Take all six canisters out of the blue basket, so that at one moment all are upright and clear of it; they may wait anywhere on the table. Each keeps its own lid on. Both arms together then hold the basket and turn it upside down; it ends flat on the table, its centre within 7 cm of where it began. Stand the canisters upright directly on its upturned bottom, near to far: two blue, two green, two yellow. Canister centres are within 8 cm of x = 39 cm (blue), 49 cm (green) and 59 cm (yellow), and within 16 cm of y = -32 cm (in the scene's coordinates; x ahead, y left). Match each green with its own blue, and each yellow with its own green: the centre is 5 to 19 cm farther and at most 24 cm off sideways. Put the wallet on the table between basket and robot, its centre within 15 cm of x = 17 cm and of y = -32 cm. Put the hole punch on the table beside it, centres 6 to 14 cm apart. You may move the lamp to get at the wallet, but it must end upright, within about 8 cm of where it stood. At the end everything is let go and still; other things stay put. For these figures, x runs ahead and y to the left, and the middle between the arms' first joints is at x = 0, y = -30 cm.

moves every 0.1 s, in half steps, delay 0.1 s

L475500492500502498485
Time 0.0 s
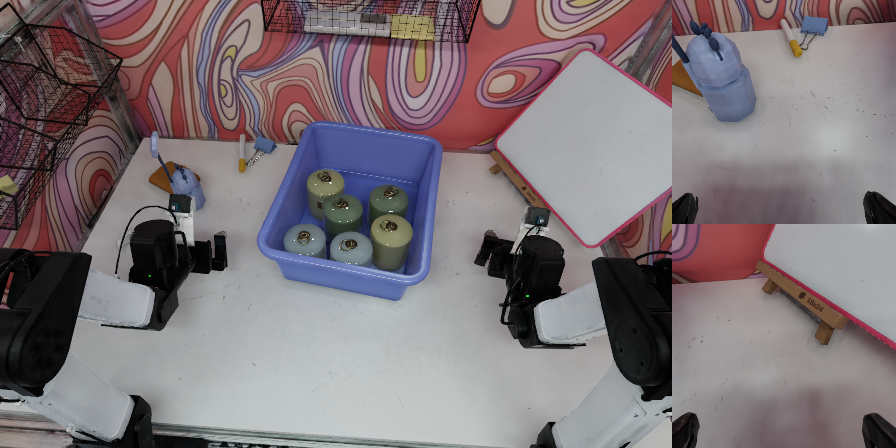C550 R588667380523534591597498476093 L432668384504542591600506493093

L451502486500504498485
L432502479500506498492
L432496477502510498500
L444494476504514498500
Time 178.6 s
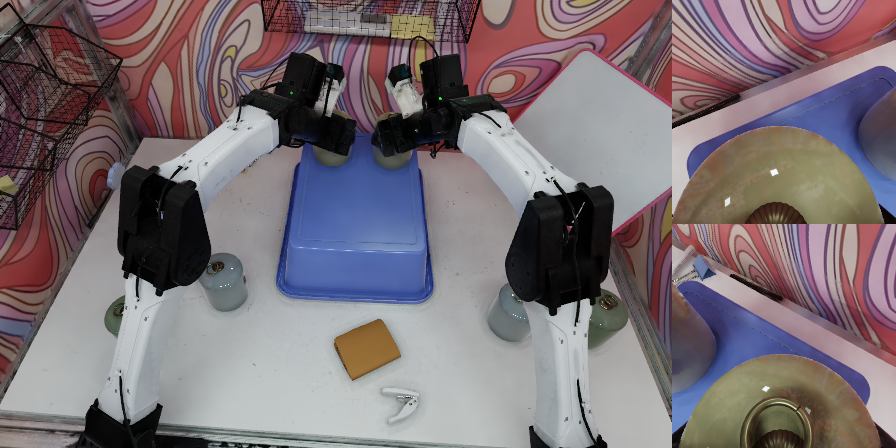C550 R528639424464566565587500549080 L499639427537566565588499452080

hold
hold
R498498504
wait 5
R498498502
hold
hold
hold
hold
R500498502502500500515
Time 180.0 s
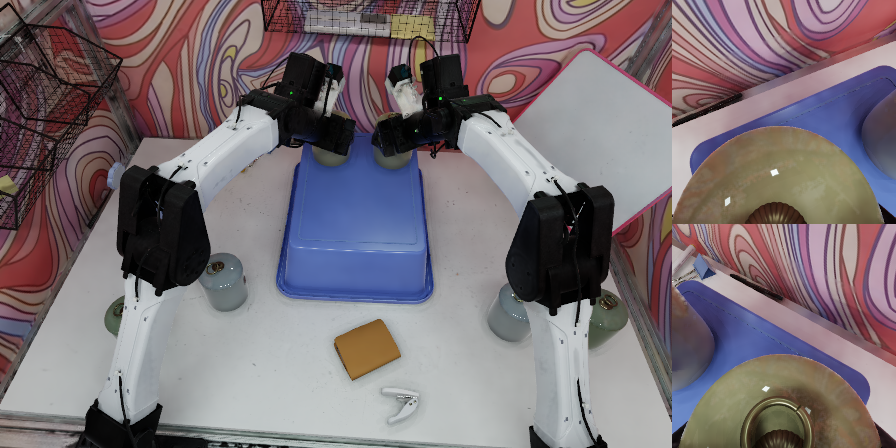C550 R528639424464567565587500549080 L498639426536566566588500453080

R500498502502500500515
R498498502502500500512
hold
hold
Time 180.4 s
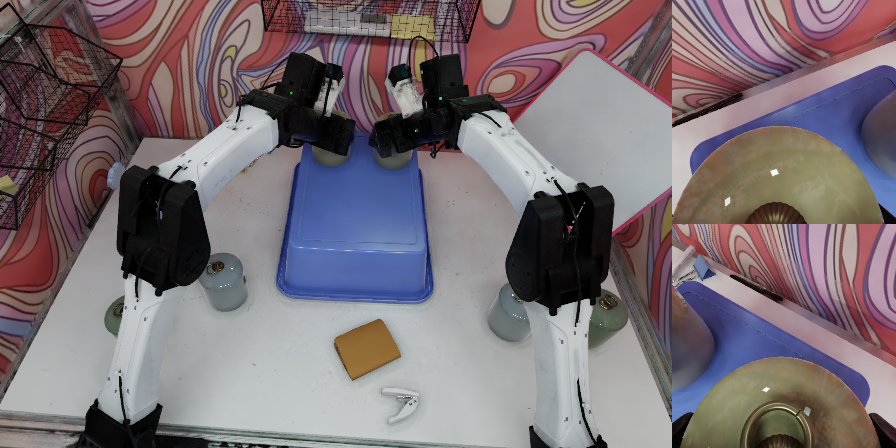C550 R528639424464566565587500549093 L498639426536566566588500453080

hold
hold
hold
R502472500 L502500500500500500515
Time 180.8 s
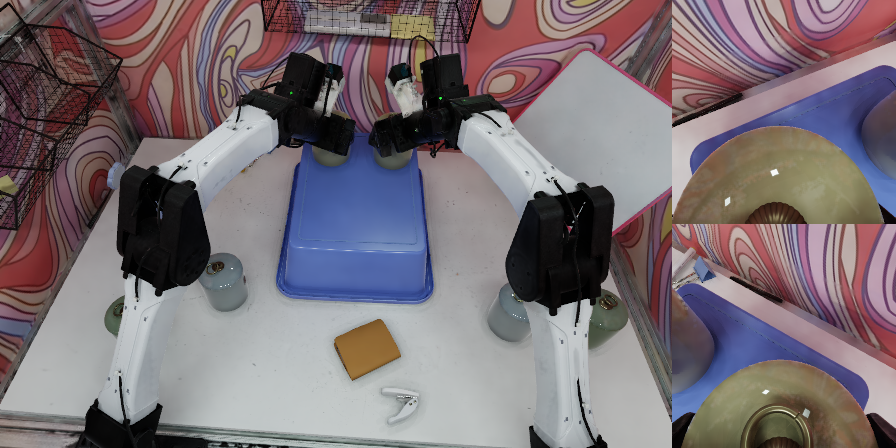C550 R528639424463566566587499549093 L498639426536566566588500453080

R502442500 L500500500500500500515
R502416500502500502500 L500498500500500500512
R500456498
R501492492492500501500
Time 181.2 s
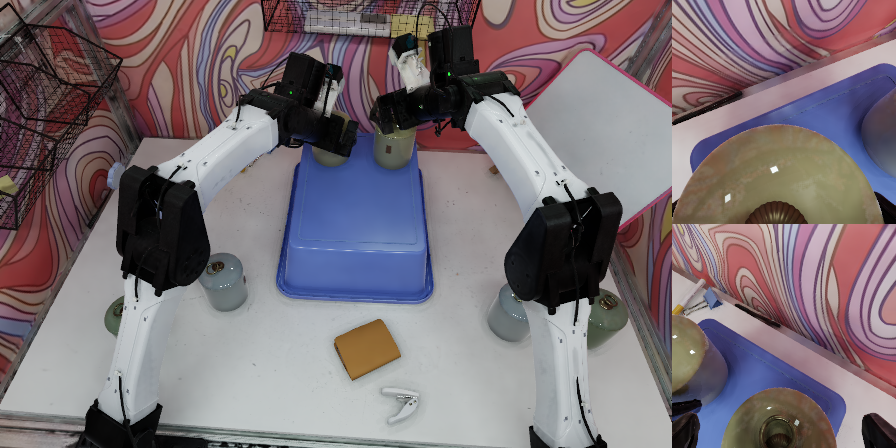C550 R528621425462558572587497549093 L498640426535567565588500453093

R501510492488500501500 L502498504
R502484494496500506500 L502498504
R505472484502500506500 L502468504504500498500
R510482467500500506500 L502438504506500498500
